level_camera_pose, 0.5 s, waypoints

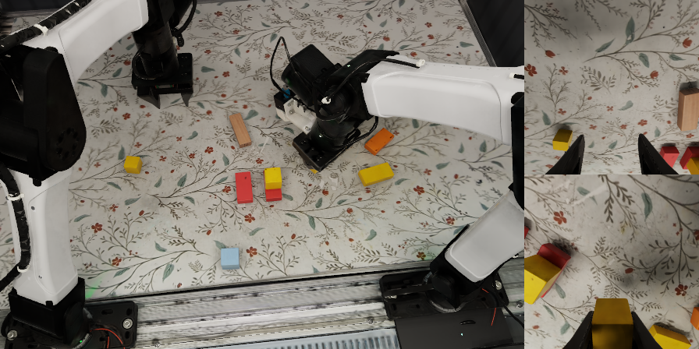R 99 647 376, -10 99 11, 74 0 67, 30. L -170 617 483, 0 100 -1, 100 0 9, 51. Camera 708, 0 88 47, 100 0 0
R525662344490599511574500567030 L458654371500600499600500509051

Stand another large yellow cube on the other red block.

R506649338485599504531500595024 L458654371500600499600500509050
